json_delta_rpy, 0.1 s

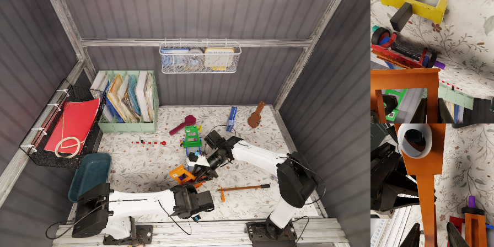R 192 16 136, -40 72 -56, 91 23 -35, 32. L 159 69 116, 67 2 -75, -35 89 -30, 12. Camera -107 67 894, 63 -1 -78, -2 -100 0

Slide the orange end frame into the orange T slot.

{"right": {"grip": 0.36}, "left": {"grip": 0.00}}
